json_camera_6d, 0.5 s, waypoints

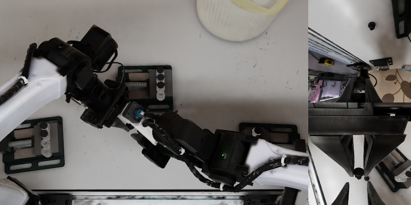R -31 62 759, -65 -15 74, 51 -81 28, 27. L -60 45 766, 51 54 67, 50 -82 28, 17. Camera 878, -1 -33 -94
{"right": {"position": [-0.031, 0.062, 0.759], "rotation": [-0.558, -0.563, -0.610, 0.510, -0.812, 0.283], "gripper": 0.027}, "left": {"position": [-0.060, 0.045, 0.766], "rotation": [-0.694, -0.194, 0.694, 0.505, -0.818, 0.276], "gripper": 0.017}}

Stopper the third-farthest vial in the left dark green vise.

{"right": {"position": [-0.005, 0.072, 0.735], "rotation": [-0.554, -0.568, -0.608, 0.517, -0.808, 0.284], "gripper": 0.028}, "left": {"position": [-0.118, 0.048, 0.787], "rotation": [-0.623, -0.449, 0.641, 0.686, -0.707, 0.172], "gripper": 0.000}}
